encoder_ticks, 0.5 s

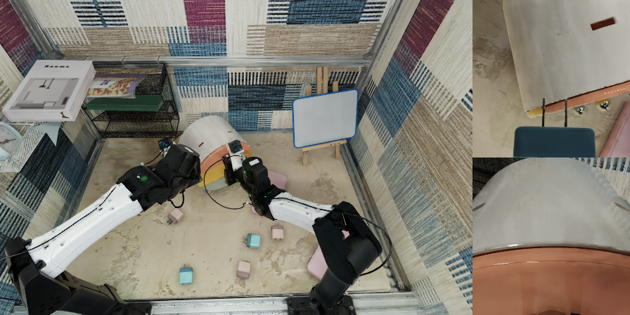R joints 34 95 55 29 5 1, 430 -34 213, 85 48 -22, 49 -87 -1, 23. L joints -44 85 84 -47 -26 -55, 339 84 263, 72 -11 -69, 21 -91 36, 41. Camera -112 -45 889, 63 -2 -78, -3 -100 0
2433,3130,2671,2377,2104,2061,23,1545,3013,3005,1513,1755,1422,41

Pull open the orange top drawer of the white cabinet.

2450,2898,2461,2335,2125,2059,12,1536,3031,3027,1519,1760,1427,20
